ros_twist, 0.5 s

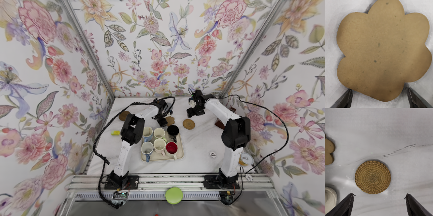R 434 -189 112, 22 6 -97, 26 -96 0, 78. L 428 59 14, 11 -20 -97, -87 -49 0, 77. Camera -62 60 793, 64 0 -77, 0 -100 0

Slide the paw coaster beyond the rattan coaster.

right_twist: {linear: {x: -0.001, y: 0.000, z: -0.001}, angular: {x: 0.00, y: 0.00, z: 0.00}}
right_gripper: {position: 0.078}
left_twist: {linear: {x: 0.016, y: -0.087, z: 0.008}, angular: {x: -0.18, y: -0.18, z: 0.64}}
left_gripper: {position: 0.078}
